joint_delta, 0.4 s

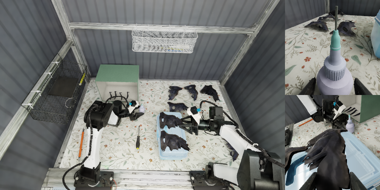R joints -7 72 36 -25 -65 -45, 254 -176 157, 29 89 -36, 89 -39 -24, 46. L joints -14 133 55 59 55 17, 422 59 28, 32 -92 -20, -94 -33 -1, 55. Camera -114 58 877, 62 -1 -78, -1 -100 1

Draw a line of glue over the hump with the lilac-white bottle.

R502500500508505503490 L500500500501496497487
